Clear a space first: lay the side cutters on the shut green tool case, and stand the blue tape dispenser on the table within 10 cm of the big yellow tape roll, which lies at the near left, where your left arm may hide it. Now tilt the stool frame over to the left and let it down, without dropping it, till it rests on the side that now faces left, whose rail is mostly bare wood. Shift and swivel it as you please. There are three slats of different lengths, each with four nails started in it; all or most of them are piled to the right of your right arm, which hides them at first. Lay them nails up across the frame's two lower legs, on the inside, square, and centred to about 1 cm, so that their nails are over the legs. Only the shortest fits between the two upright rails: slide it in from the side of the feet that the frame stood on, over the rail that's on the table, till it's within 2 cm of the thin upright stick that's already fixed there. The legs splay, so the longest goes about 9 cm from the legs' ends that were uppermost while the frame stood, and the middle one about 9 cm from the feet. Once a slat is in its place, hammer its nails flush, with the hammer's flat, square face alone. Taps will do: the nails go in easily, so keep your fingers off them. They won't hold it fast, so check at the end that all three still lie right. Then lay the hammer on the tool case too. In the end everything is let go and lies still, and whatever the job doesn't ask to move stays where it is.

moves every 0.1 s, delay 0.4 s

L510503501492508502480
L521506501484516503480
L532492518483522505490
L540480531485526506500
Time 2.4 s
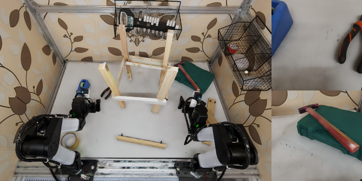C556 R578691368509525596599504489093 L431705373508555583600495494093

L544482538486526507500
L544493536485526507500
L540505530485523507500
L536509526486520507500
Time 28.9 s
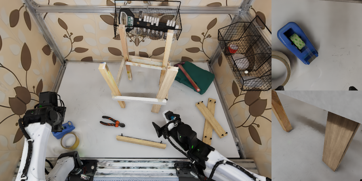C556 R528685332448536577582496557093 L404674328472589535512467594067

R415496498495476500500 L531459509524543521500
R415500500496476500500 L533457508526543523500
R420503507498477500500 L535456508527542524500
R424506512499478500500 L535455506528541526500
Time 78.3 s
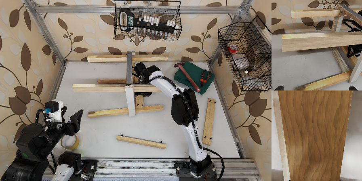C556 R504703378477597506597523502044 L435638324527529592596493474067

R501499498
R501499498
R501499498
hold
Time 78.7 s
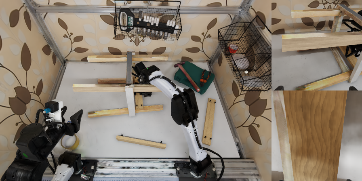C556 R504703378477597506597523502064 L435638324527529592596493474067

hold
hold
hold
hold
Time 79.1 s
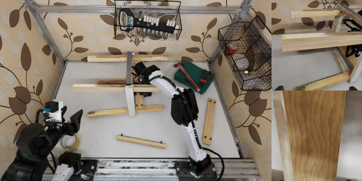C556 R504702378477597505597523502064 L435638324527529592596493474067

R500495501501498500500
R499489502502497501500
R515488502502497501500
R530489501501496500500
R548489497500496500500
R561482500
R566475500503498501500
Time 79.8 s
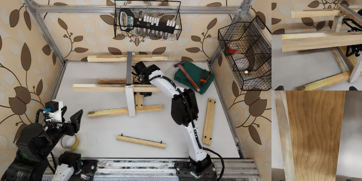C556 R504701378477597505597523503064 L435638324527529592596493474067

R563474501504497501500
R559477499503495502500
R558480496502495502500
R556481500504496502500
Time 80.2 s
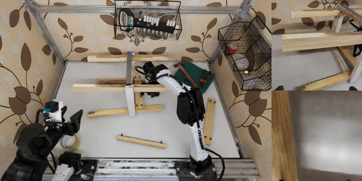C556 R519702377479598502598521502064 L435638324527529592596493474067

R554480505507496501500
R554479495511498501500
R557479483513499500500
R559480462517501499500
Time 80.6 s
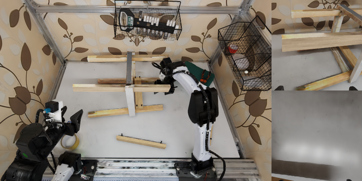C556 R539698380479598504598521502064 L435638324527529592596493474067

R559479456521502498500
R556483448525504496500
R554486449527505494500
R551493447529507491500
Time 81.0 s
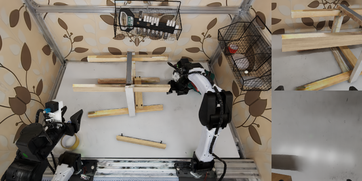C556 R558695376479597509598521500064 L435638324527529592596493474067

R550497446530508489500
R547503446530511486500
R546506448530514484500
R539511456527515483500
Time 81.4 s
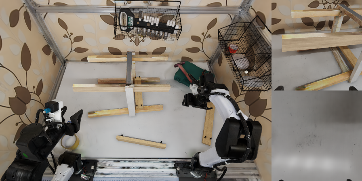C556 R577693354484595527598518494064 L435638324527529592596493474067

R535514463524516483500
R526516475518513486500
R520518482514510489500
R511509495509504492500
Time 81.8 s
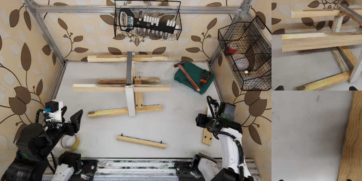C556 R591695334500587549598511482064 L435638324527529592596493474067

R506502502507500494500
R504495507506498495500
R503494507506498496500
R502496506505498496500
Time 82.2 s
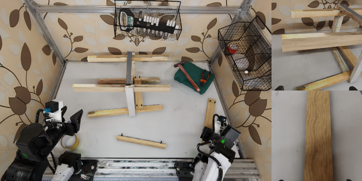C556 R601703320524575562592502461064 L435638324527529592596493474067

R502497506504498497500
R501498505504498497500
R501498503502499498500
hold
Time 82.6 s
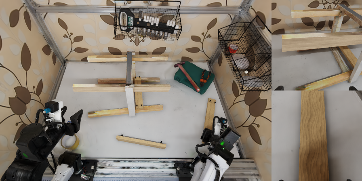C556 R601703319526573563592501460064 L435638324527529592596493474067

hold
hold
hold
hold
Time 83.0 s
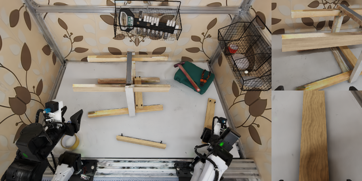C556 R602703321527571565592500462064 L435638324527529592596493474067

R505503506502500498500
R510505512505501495500
R508514513504501497500
R506519512503501498500
R503520507500501500500
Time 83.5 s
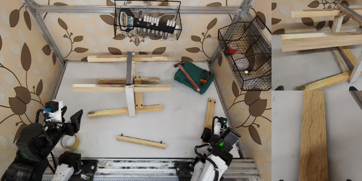C556 R602703321528570566592500462064 L435638324527529592596493474067

R501522503498502501500
R503512502
R504505501500503499500
R506498501502503499500
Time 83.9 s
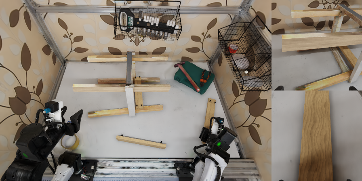C556 R602708323526569567593499464064 L435638324527529592596493474067

R505499500501503499500
R503500499
R502501499
R503501498
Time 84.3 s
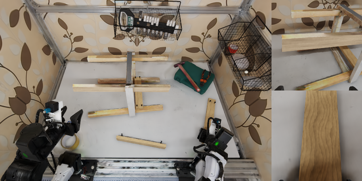C556 R601713324525571566594500465064 L435638324527529592596493474067

R502502498
R501501498
hold
hold
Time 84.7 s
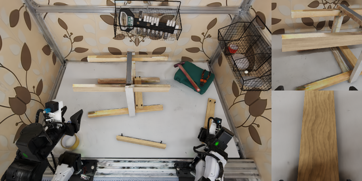C556 R602713325526570567593500464064 L435638324527529592596493474067

R500501499499500500460
R500501499500500500460
R500501500500500500460
R499501500500500500460
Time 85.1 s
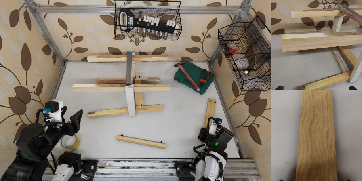C556 R602713324527570566593500463064 L435638324527529592596493474067

R499501500500499501460
R500500500500500500460
hold
hold
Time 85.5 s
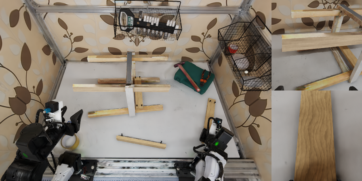C556 R603713324527570566593500463044 L435638324527529592596493474067

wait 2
R493496493499499502490
R487492486498498504490
R482486479493497506490
R482479477490496506490
R479466477487491507490
R474460474485487507490
R467450478486480507490
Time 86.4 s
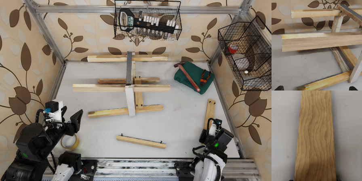C556 R601713322527571565593500462044 L435638324527529592596493474067

R460444483488473508490
R454446490491467509490
R450450495494464510490
R446456498498461510490
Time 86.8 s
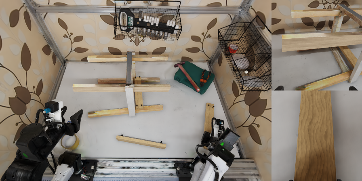C556 R597703315521580557594500466044 L435638324527529592596493474067

R445459499500460510490
R446462499502461509490
R446464498503461508490
R447469495503462507490
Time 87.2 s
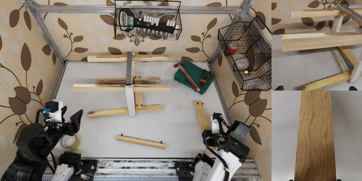C556 R587687312501586550600503493044 L435638324527529592596493474067

R449472492503463507490
R449476492503465506490
R450478492503466505490
R445480497504469505490
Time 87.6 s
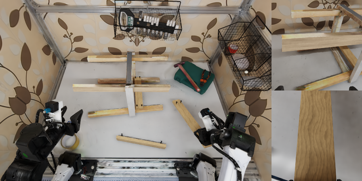C556 R573677312477587544594508532044 L435638324527529592596493474067

R444480504505473506490
R439482516508481506490
R435483526512489506490
R426484533515497507490
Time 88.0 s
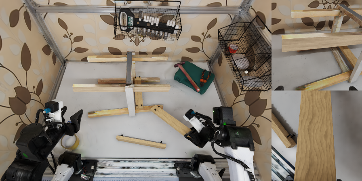C556 R560673309462586533577510564044 L435638324527529592596493474067

R421484537517504509490
R418487539518511510490
R417487541519516512490
R418488542519522514490
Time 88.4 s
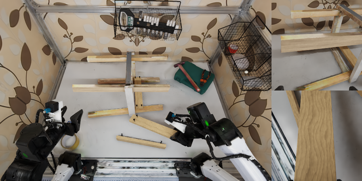C556 R538672308451585518549510587044 L435638324527529592596493474067

R419487544519525516490
R421488546519530517490
R422485549520532518490
R424485551520535519490
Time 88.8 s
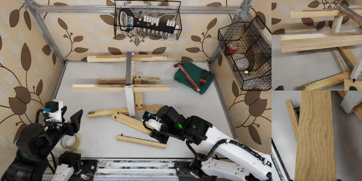C556 R515676313452584526549501587044 L435638324527529592596493474067

R426487551519537519490
R431495548517537517490
R435504545514536514490
R442510540511533511490
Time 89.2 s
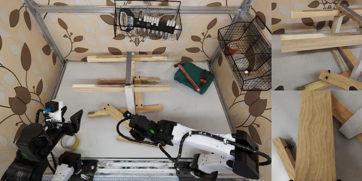C556 R493685322459579545566491575044 L435638324527529592596493474067

R447513535508530508490
R461509533506528506490
R472506532505527504490
R487501532505526502490
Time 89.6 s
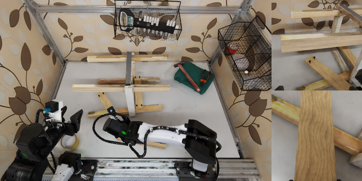C556 R472694333472572563585489551044 L435638324527529592596493474067

R496500534506526500490
R501498537506522499490
R504497542507520499490
R508495543507515498490
